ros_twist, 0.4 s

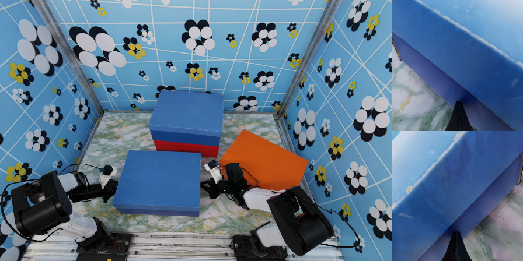R 225 -81 69, 28 82 -49, 67 -53 -52, 0. L 216 272 71, 41 -78 -47, -78 -57 27, 0. Camera -120 -68 873, 64 2 -77, 2 -100 -1

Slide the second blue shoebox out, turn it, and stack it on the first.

right_twist: {linear: {x: -0.039, y: -0.005, z: 0.136}, angular: {x: 0.11, y: 0.08, z: 0.14}}
right_gripper: {position: 0.000}
left_twist: {linear: {x: 0.005, y: -0.029, z: 0.140}, angular: {x: -0.14, y: 0.06, z: 0.00}}
left_gripper: {position: 0.000}
